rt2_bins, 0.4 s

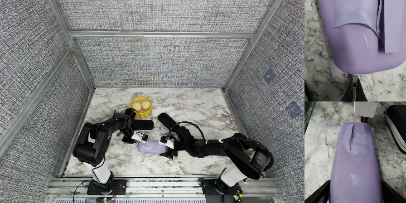R 201 1 39, 12 79 -60, 99 -14 1, 80. L 252 176 22, -9 -26 -96, -95 31 1, 4. Camera -121 68 877, 64 -1 -77, 0 -100 0

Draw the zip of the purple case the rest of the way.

0 128 128 128 128 128 128 88 142 117 128 133 125 82 255
